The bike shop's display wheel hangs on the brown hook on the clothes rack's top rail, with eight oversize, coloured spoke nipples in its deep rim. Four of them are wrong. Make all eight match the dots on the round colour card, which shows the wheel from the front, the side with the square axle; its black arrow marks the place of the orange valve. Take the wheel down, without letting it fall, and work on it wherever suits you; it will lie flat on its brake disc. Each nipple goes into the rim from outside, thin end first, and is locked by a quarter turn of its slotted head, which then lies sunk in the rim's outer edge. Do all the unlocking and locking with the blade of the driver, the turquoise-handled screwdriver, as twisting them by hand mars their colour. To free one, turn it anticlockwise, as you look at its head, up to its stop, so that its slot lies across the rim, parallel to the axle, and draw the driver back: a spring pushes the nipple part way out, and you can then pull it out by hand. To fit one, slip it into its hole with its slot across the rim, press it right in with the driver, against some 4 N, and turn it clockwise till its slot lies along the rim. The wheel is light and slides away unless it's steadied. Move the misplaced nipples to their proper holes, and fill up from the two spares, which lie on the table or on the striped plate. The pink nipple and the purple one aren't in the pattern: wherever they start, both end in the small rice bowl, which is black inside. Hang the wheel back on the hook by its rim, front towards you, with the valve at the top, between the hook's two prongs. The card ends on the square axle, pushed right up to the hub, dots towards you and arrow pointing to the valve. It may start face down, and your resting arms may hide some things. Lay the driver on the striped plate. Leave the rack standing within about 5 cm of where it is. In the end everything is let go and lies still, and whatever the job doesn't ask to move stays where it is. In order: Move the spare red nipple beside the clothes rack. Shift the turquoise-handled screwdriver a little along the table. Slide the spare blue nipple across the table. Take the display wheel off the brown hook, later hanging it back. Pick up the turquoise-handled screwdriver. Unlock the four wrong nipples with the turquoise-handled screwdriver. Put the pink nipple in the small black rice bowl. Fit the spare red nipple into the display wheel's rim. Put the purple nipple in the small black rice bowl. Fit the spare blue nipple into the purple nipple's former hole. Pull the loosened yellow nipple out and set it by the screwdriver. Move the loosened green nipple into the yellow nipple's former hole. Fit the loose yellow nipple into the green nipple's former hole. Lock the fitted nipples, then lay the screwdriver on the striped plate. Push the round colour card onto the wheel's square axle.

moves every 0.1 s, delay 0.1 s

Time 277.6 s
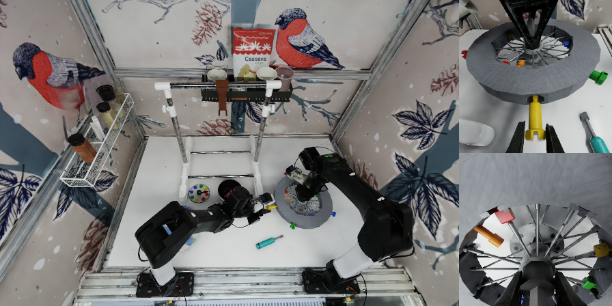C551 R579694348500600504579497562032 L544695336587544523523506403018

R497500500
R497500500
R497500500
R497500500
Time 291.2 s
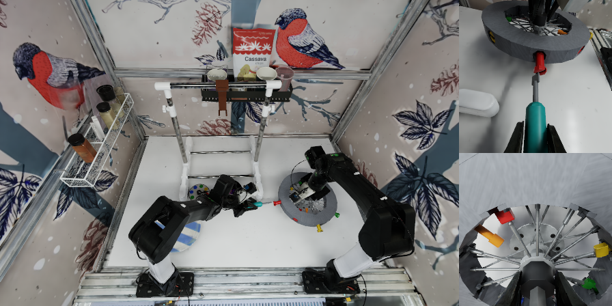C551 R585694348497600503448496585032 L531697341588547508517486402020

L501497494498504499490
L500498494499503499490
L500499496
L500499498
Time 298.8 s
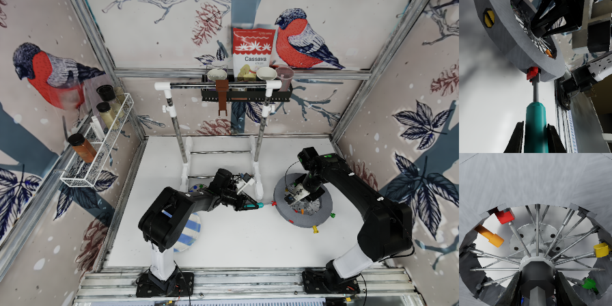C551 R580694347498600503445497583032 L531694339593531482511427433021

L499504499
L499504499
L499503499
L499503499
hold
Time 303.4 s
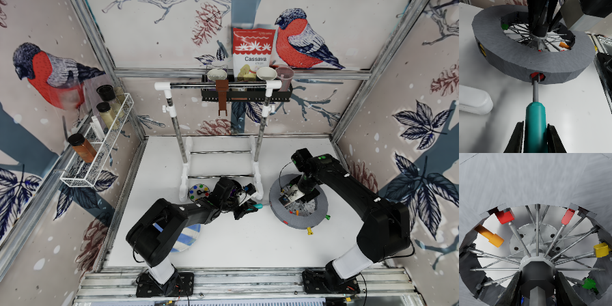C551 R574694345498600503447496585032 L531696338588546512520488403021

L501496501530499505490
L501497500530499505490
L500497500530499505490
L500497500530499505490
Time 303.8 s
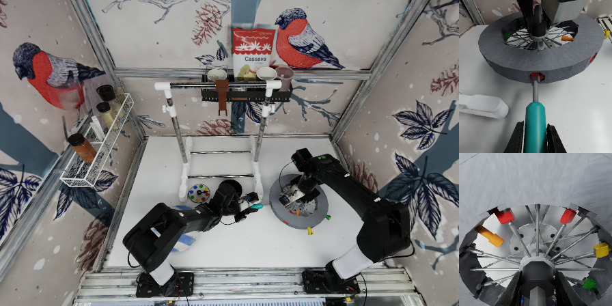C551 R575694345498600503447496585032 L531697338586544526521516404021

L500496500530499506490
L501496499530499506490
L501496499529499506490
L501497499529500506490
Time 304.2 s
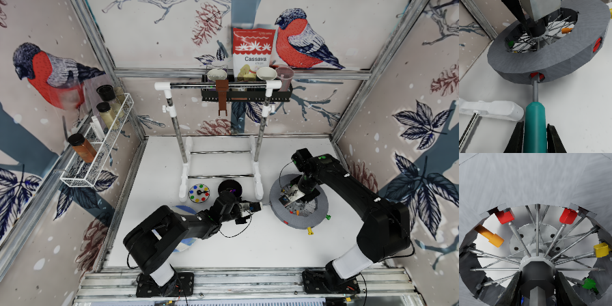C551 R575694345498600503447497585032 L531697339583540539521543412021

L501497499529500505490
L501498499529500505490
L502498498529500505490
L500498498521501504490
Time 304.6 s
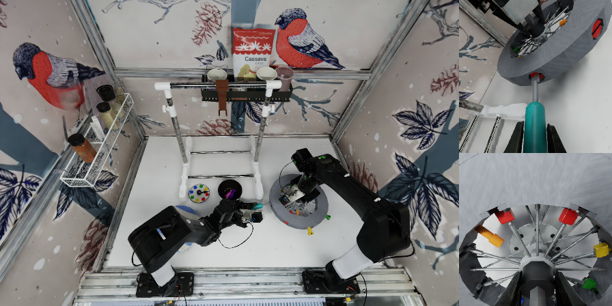C551 R575694345498600503447496585032 L531697339580531550519567428021

L497498497513501503490
L494499496506502502490
L492500495503502502490
L491501494
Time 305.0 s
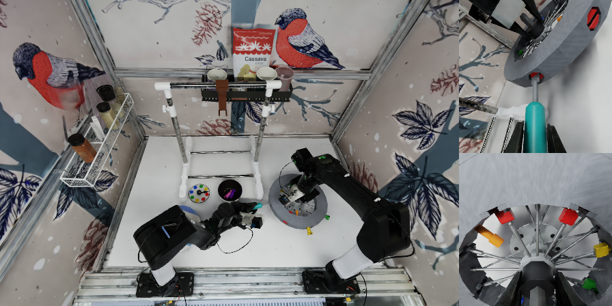C551 R574694345496600503447496585032 L530696339580527554518575436021

R502500501 L491501493
R503500501 L490502492
R504500501 L489502492499503501490
R506500502 L490503493
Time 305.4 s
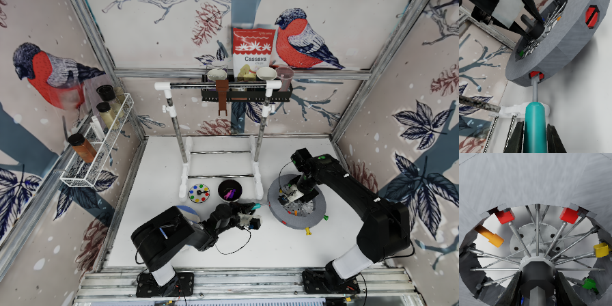C551 R572694345494600502446495584032 L528696338580526554518576437021

R508500502501501496490 L493504494499502502490
R509501503501501496490 L495504495499502502490
R509500503501501496490 L496504495498502502490
R508500502501501496490 L496504495498501502490
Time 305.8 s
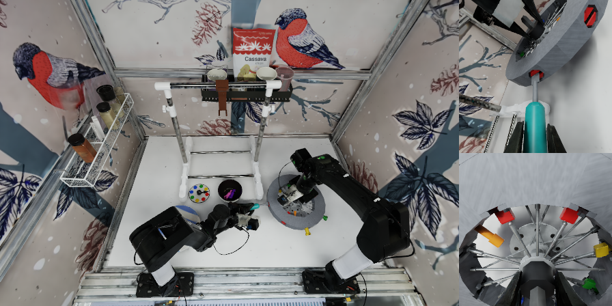C551 R572694345494600502446495584032 L527696338580526553517576437021

R506500502501500497490 L496503495
R505500501 L497501496
R503500501 L499498498
R502500501 L500498499
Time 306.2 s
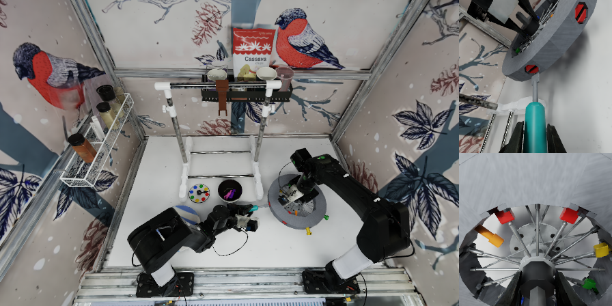C551 R573694345497600503446496584032 L526697337580529552515575436021

hold
hold
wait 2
R504500501 L494499499
R508500502 L488499498
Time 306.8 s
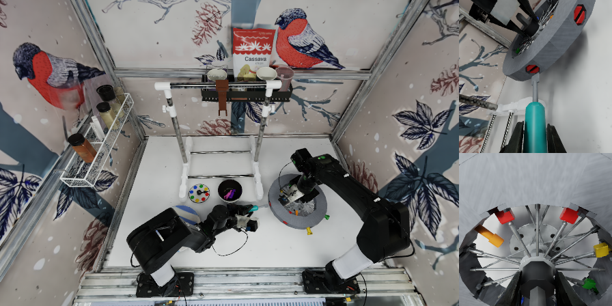C551 R574694345497600503446496584032 L526697336580529552515575435021

R519500504499508500490 L487499498495500499490
R527500506499514500490 L490498498491501497490
R521500504499513500490 L495499497491501498490
R517500503500515500490 L500503496484501497490
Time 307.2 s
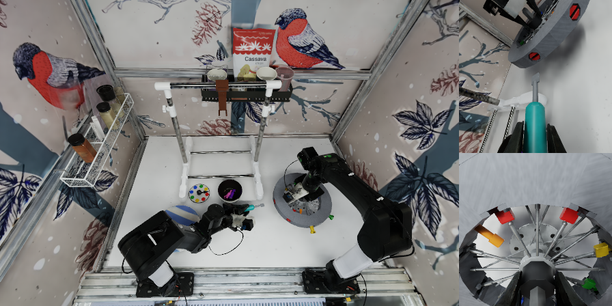C551 R582694348498600503455496589032 L521695337580529552517572433021

R513499502500518500490 L503506495478501497490
R508499501500519501490 L504505497474501496490
R505499500500519501490 L506501499472500494490
R501499500500524501490 L507500498471500494490
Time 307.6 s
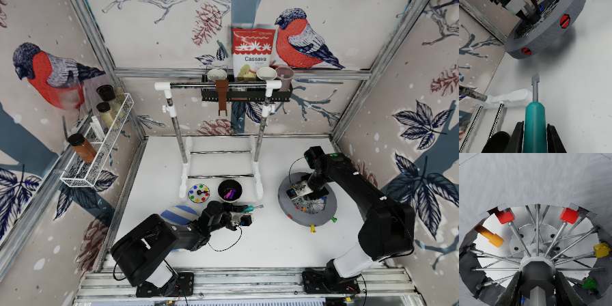C551 R585694348498600504469496595032 L521696336582536545519557420021

R499499499500530501490 L507502496470500494490
R498499499500535502490 L507502495470501494490
R498499499500538502490 L507501496470501494490
R498499499500539502490 L507499496470501494490
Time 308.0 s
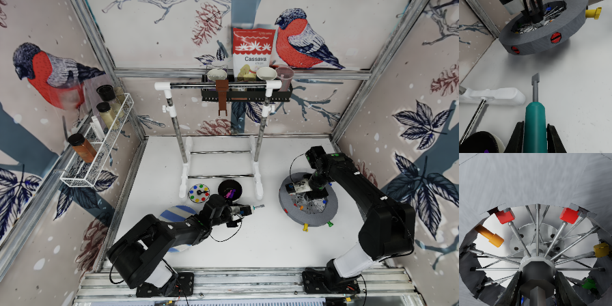C551 R585694348499600504496496600032 L522696335584542535522533408021

R498499499500540502490 L508499496470501494490
R498499499500540502490 L508501495469501495490
R498499499500540502490 L507502494469501495490
R498499499500540502490 L507505494468501495490
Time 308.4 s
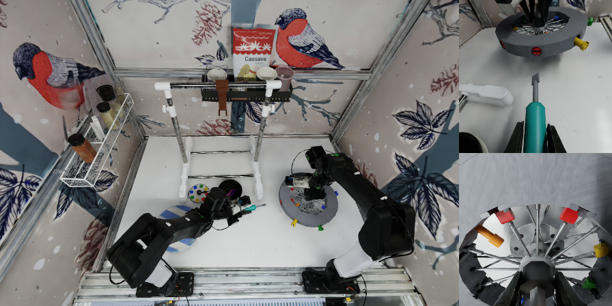C551 R585694349500600504532496595032 L524694335587544524524507403021

R498499499500541502490 L506506494468501496490
R498499499500541502490 L507505495468501496490
R498499499500541502490 L507503495469501495490
R498499499500534501490 L507502495469501495490
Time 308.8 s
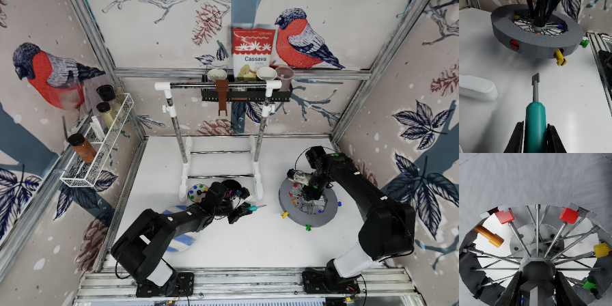C551 R585694349501600505564496577032 L525694335589544513524479405021

R498499499500527501490 L507502495468501495490
R498499498500518501490 L507501496469501495490
R499499498500512501490 L507500496469501494490
R499499498500507501490 L508500496470501495490
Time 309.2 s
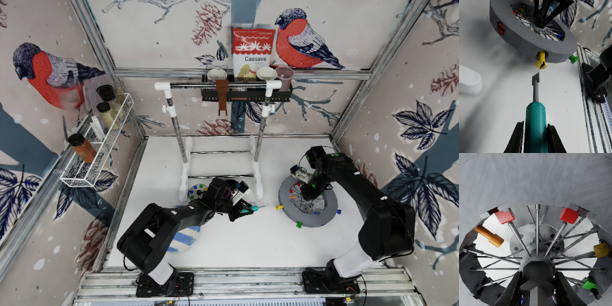C551 R585694350501600504578496563032 L526694335591541501523453415021

R499499498500504501490 L509500496472501495490
R498499498500503501490 L511499498480502496490
R498499498 L512499500487502497490
R498499498 L512498502493501498490
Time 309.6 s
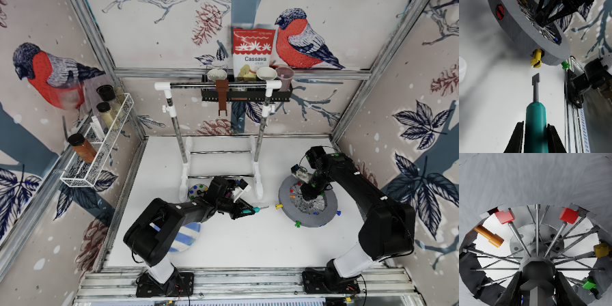C551 R585694350501600504580496561032 L527695334592538493522434428021

R499499498 L510497503496501498490
L508498502498501498490
L507500502
R499499498 L506500502
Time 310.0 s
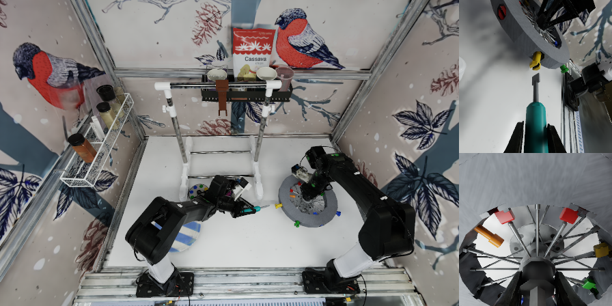C551 R585694350501600504580496559032 L528694335593537493522432430021

R499500499 L506501501
L506501501
L505500500
L504499500
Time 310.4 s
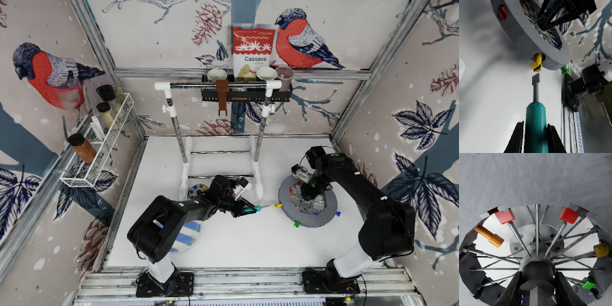C551 R584695349501600504580497559032 L529695335593536492521432430021

L502498500
hold
hold
hold
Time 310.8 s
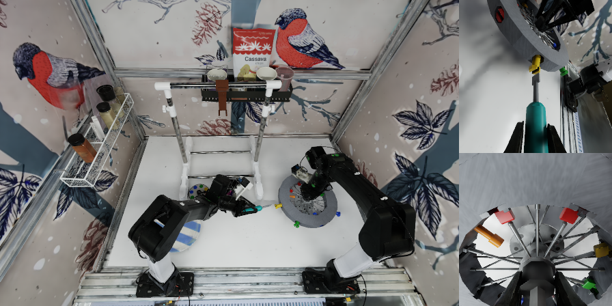C551 R584694349501600504580497559032 L530694335593536492520432430021

hold
R497500500500501500490 L500503500
R494500499500502500490 L500505500
R494500499 L500505500
R492500499500504500490 L500503500
R491500498500504500490
R492500499500504500490
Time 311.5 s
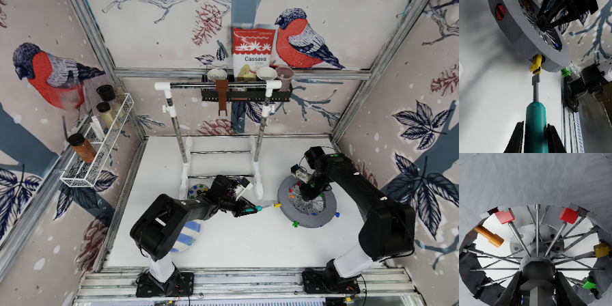C551 R583694349501600504582497557032 L530695335593536492520432430021

R495500499500503500490
R497500500
hold
L499501499
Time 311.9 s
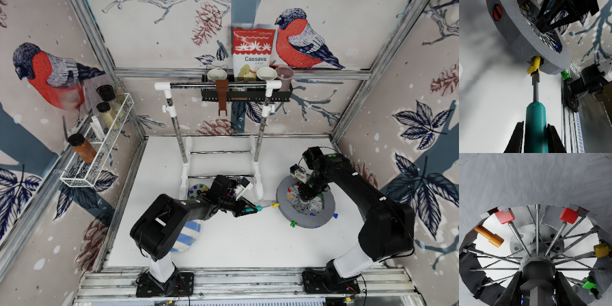C551 R582694349501600504583497555032 L530695335593536492520432430021

L499501499
L499502499
L499501499
L499501499
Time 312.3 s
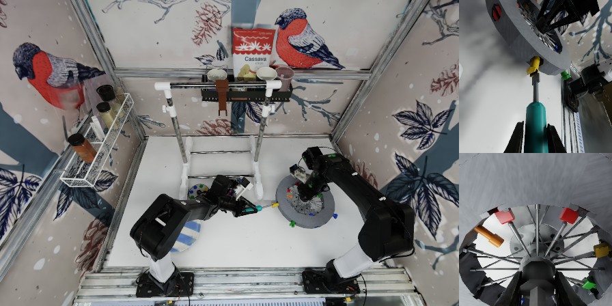C551 R581694349501600504583497555032 L530695335593536492520432430021

L499502499
L499501499
L499502499
hold
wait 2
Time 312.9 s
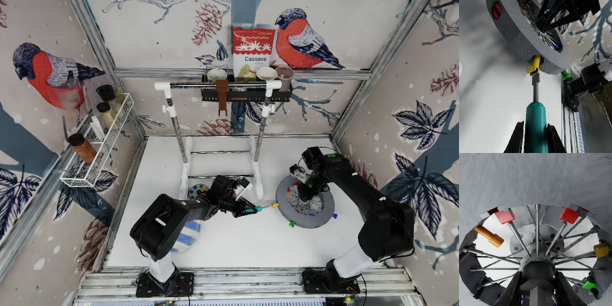C551 R581694349501600504584497555032 L530695335593536492520432430021

hold
R499500500500499500490
R498500500500497500490
R496500499
R493500499
R494500499
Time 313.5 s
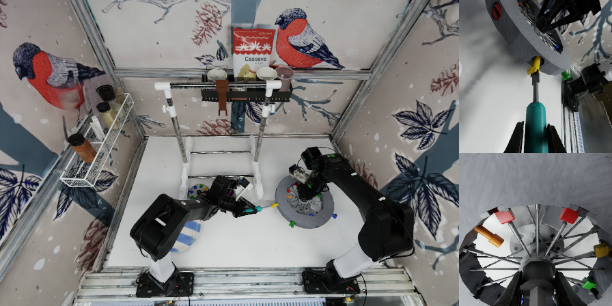C551 R580694348501600504583497556032 L530695335593536492520432430021

R494500499
R495500499
R494500499500502500490
R493500499
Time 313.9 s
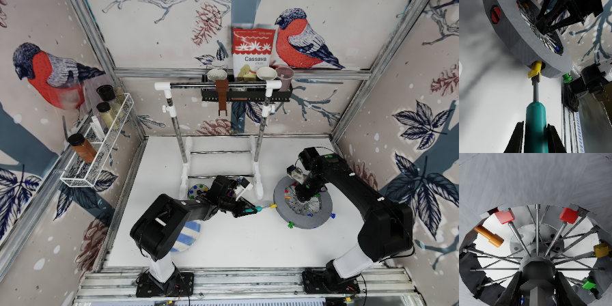C551 R579694348501600504582497557032 L530695335593536492520432430021

R494500499
R495500499
R497500499
hold
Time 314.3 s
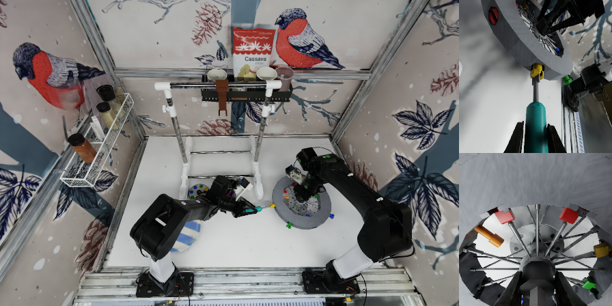C551 R577694348501600504582496557032 L530695335593536492520432430021

hold
L500499501499502499490
L499500501498503498490
L499500502497505497490
L500499502497506496490
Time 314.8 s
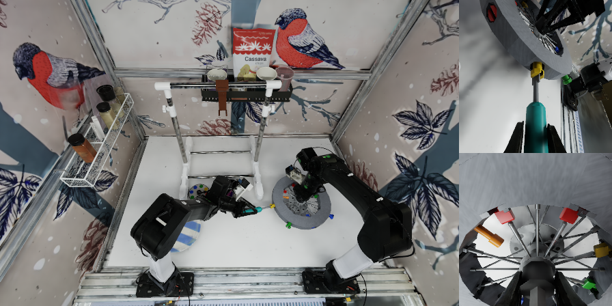C551 R577694348501600504583497556032 L530697334593535489518430431021

L501495504498504496490
L501494502499503497490
L501494501500502498490
L501494502
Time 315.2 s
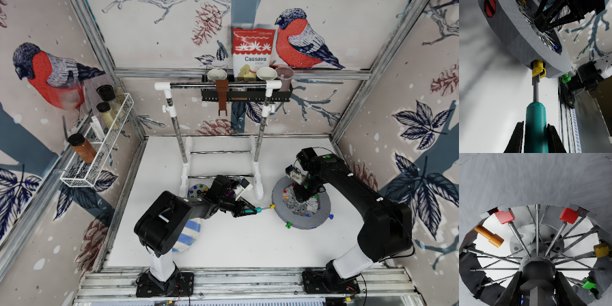C551 R577694348500600504583497556032 L530697334593533486516429432021

L501494503
L501495502
L501496502
L501498502
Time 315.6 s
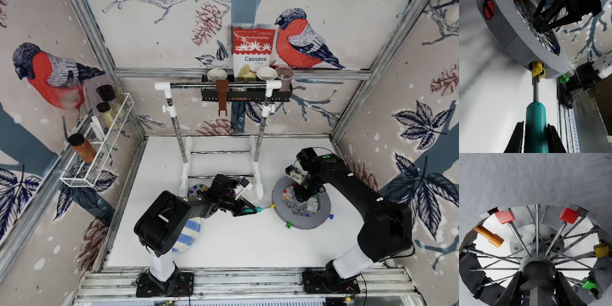C551 R577694348501600504583497556032 L530696335593533485514428432021

L501498501
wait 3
R497500500
R494500499500499500490
R492500498
R490500498500498500490
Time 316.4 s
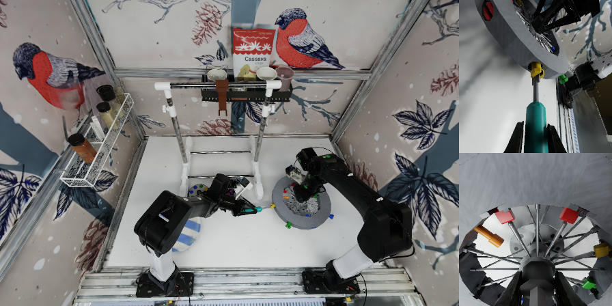C551 R577694348501600504583496556032 L530696335593532485514428432021

R488500497
R487500497
R486500496499498502490
R484500496499497502490 L501498501
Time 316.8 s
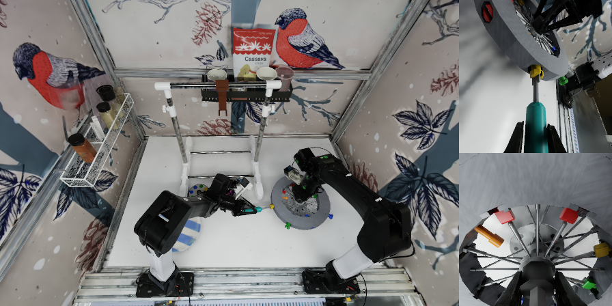C551 R576694347503600505582495557032 L529696335593533485514428432021

R485500496499497503490 L501498501
R488500497499498503490 L501499502
R491500498499499503490 L501499502
R491500498499499503490 L501499502
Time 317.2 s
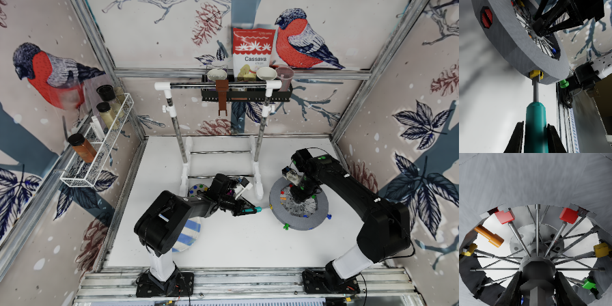C551 R574694347503600505582495558032 L529696335593532485514428432021

R491500498499499503490
R491500498499499503490
R492500498499498503490
R493500499499499503490
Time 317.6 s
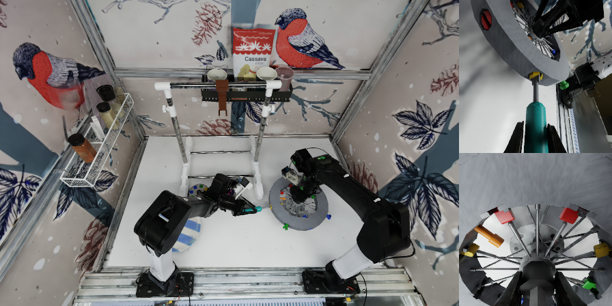C551 R573694346503600505582495557032 L530696335594532485514428432021

R494500499
R495500499
R496500499
R497500500
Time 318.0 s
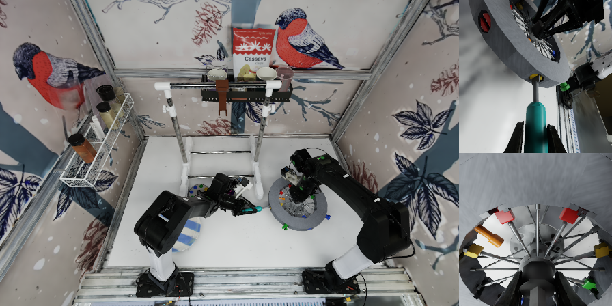C551 R573694346502600505582496558032 L530695335594532485514429431021

hold
hold
hold
L499501500507500502490
L499501501515499503490
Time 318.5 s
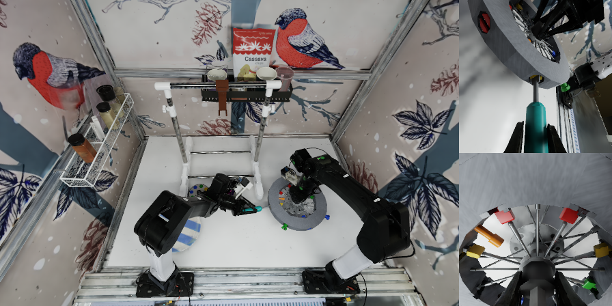C551 R572694346501600505582496558032 L530695335594532485513429431021

L499501501522499505490
L499500500526498507490
R499501499 L498500499528497508490
R499502498 L498500499529497508490
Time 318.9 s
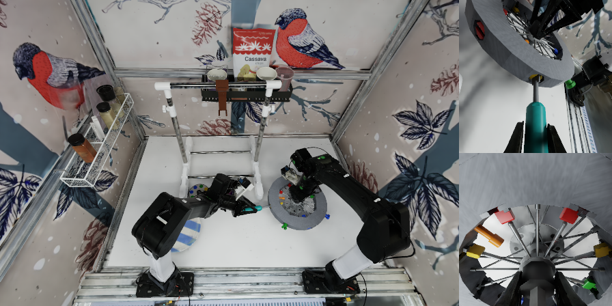C551 R573694347501600505582496557032 L530695336592538492516446418021

R498502498 L498501500529497508490
R498502498 L497501500529497507490
R498502498 L497501500529497507490
R498502498 L497501500529497507490
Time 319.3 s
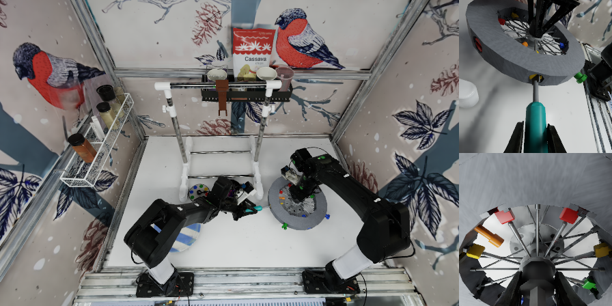C551 R573694347501600505582496558032 L530695335590544505520471406021

R498502498 L497501500529497507490
R498502498 L497501501530497507490
R499501498 L497500501530497507490
R499501498 L497500501529497507490
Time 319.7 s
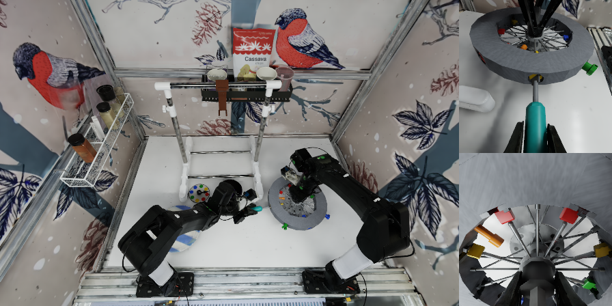C551 R573694347502600505582496558032 L530695335586547518521499402021

R499501498 L497499501529497507490
R499501498 L497499501529497506490
R499501498 L497499501529497506490
R499501498 L497499501529497506490
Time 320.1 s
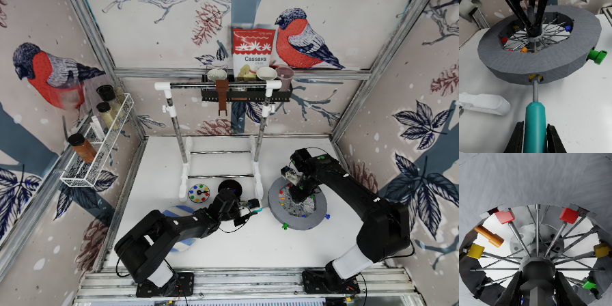C551 R573694347502600505582496558032 L530696335583546532521526406021

R498501498 L496499501529497506490
R498501498 L496499501529497506490
R498501498 L496499501529497506490
R499501498 L497499501528498506490
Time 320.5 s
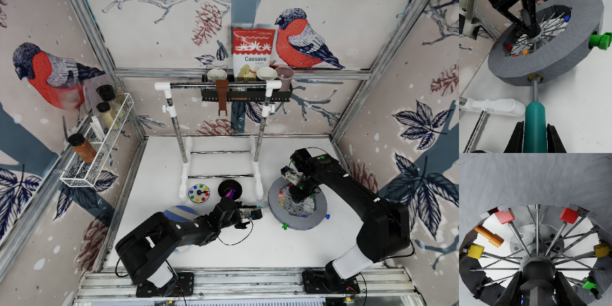C551 R572694347501600505582496558032 L530696335580540544519553417021

R499501499 L497499501528498506490
L497499501528498506490
L495499500521498504490
R499500498 L493498499513498502490
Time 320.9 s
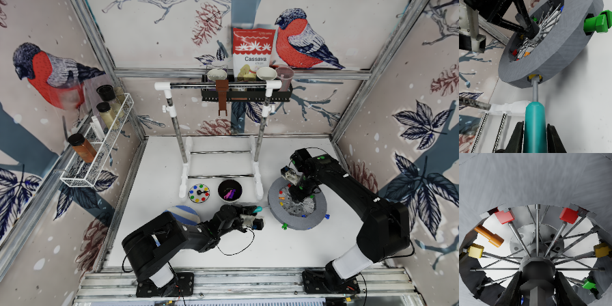C551 R572694347501600505582496558032 L530696335578532554516573434021

R499500498 L489499498506499501490
L488500497503499501490
L486501496
R502500499 L486501494
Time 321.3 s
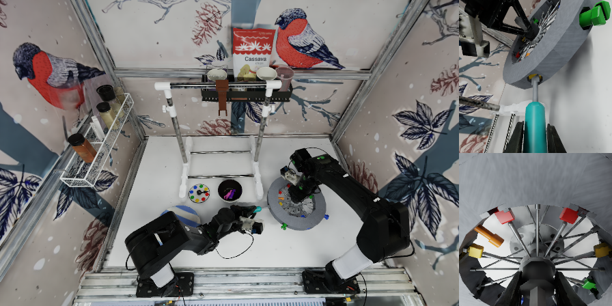C551 R571694346499600504581498558032 L529695334578530556515577438021

R504500499 L485502495
R506500500 L484504495
R507500501501500496490 L486505495
R509500502501500495490 L489506494
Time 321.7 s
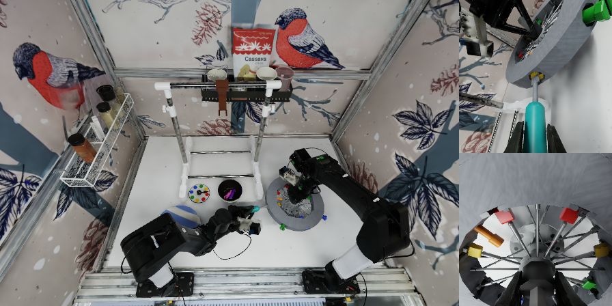C551 R569694346496600503581501559032 L526694334577528557516578439021

R509500502501501495490 L491506495
R510501502501501495490 L491506495
R509500503501501495490 L491506495
R509500503502501496490 L492506496
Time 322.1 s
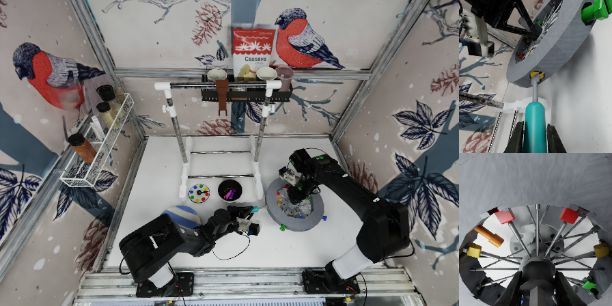C551 R569694345497600502581501559032 L525694334578528556516578439021

R508500504502501496490 L494506497
R507500504502501497490 L497507498
R505500504502501498490 L498506498
R503500504 L499505499
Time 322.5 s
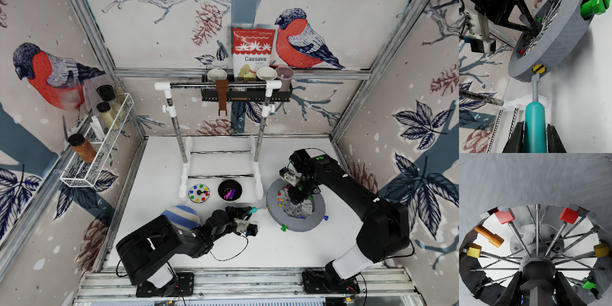C551 R571694345500600503581499559032 L524695333577528557516578439021

R501500503 L499504499
R500500502 L500504499
R499500502 L500504499
R499500502 L500503499
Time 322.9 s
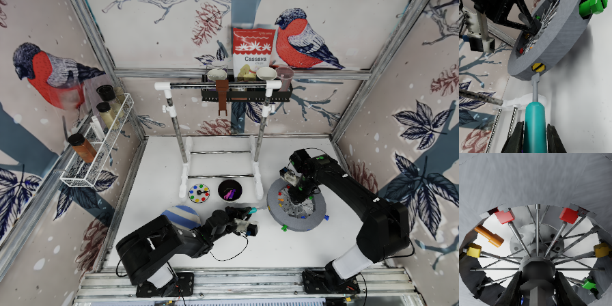C551 R571694345500600503581498559032 L524695333577529557516577439021

R499500502 L500502499
hold
hold
hold
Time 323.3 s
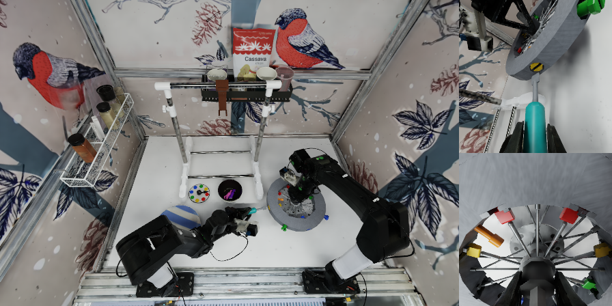C551 R571694346500600504581498559032 L524696333577530556515577438021

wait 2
R505499501 L494500498
R510499502 L487500497
R523499505500507500490 L487499497495500498490
R532499507500514500490 L490497498490500496490
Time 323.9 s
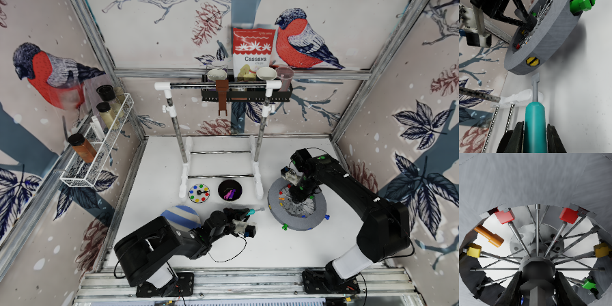C551 R574695347500600504582498557032 L521697332576531557515576437021

R532499507500519500490 L498497499483501494490
R527498506500521500490 L502501498477502494490
R514498503500519500490 L506502499474502494490
R504498501501517500490 L509500499472502493490
